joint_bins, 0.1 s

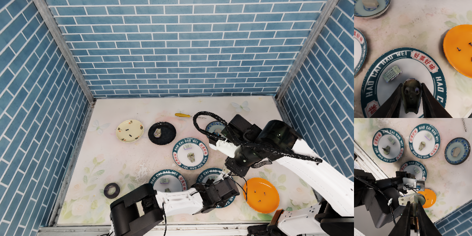R joints 44 82 98 -92 0 -4, 188 -129 269, 17 16 -97, 73 -68 2, 12. L joints -73 111 67 -11 -18 -25, 187 -126 45, 46 -43 -78, -68 -74 1, 36. Camera -78 74 899, 61 -5 -79, -10 -99 -1

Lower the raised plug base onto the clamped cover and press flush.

128 128 128 128 128 128 0 128 128 128 128 128 128 85
